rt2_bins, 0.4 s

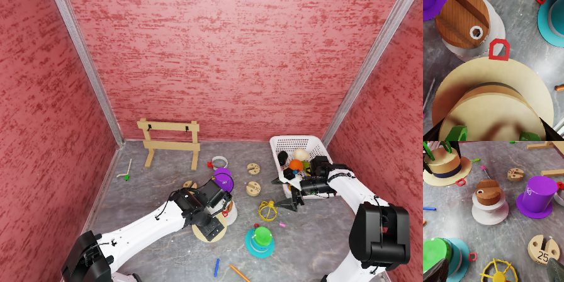R 324 -182 174, 8 87 -49, 99 -10 -2, 90. L 220 72 145, 24 -23 -94, -77 -64 -4, 76. Camera -97 72 888, 69 0 -72, 1 -100 2

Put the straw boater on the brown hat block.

0 128 128 128 128 128 128 0 150 117 131 129 128 71 76
